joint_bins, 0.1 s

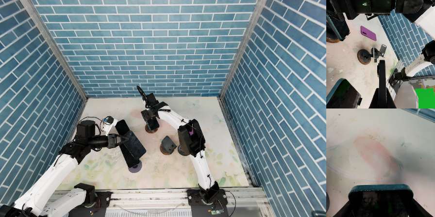R joints 34 129 111 -37 0 3, 483 16 107, 48 33 -81, 51 -86 -4, 71. L joints -13 56 43 -24 53 -24, 228 112 229, 28 -88 -37, -45 -47 76, 8. Camera -124 -76 884, 65 -1 -76, -2 -100 -1

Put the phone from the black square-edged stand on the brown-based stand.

128 128 128 128 128 128 164 128 128 128 128 128 128 0
